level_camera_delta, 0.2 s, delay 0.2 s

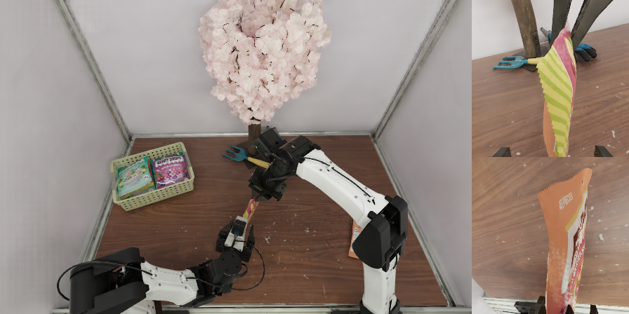R 45 694 422, -40 91 1, 81 36 -45, 10. L 2 746 352, 30 18 94, 94 10 -32, 56. Camera 882, -2 76 64, 100 2 0

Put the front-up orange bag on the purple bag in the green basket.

R500499501500500500490 L504496504502502498444
